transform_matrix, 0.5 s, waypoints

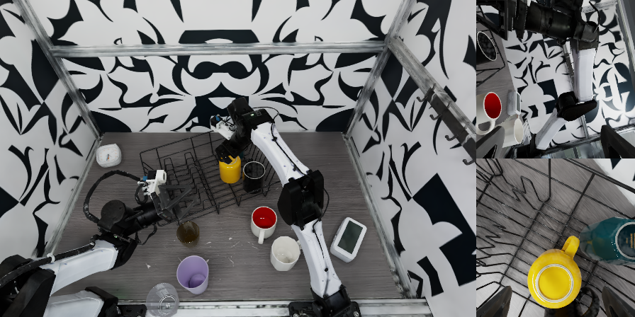R 493 -35 173, 31 35 -88, 78 -63 2, 95. L 260 69 259, 40 -91 14, -25 4 97, 95. Camera -121 -56 889, 63 -1 -78, -1 -100 0
right matrix: 0.548 0.777 0.309 0.493 0.694 -0.629 0.351 -0.035 0.467 0.022 -0.884 0.173; gripper: 0.095
left matrix: 0.882 -0.247 0.401 0.260 0.423 0.041 -0.905 0.069 0.207 0.968 0.141 0.259; gripper: 0.095

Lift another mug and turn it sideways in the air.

right matrix: 0.883 0.383 0.272 0.385 0.352 -0.923 0.156 -0.113 0.311 -0.042 -0.950 0.171; gripper: 0.038
left matrix: 0.883 -0.246 0.400 0.260 0.422 0.041 -0.906 0.069 0.206 0.968 0.140 0.259; gripper: 0.096
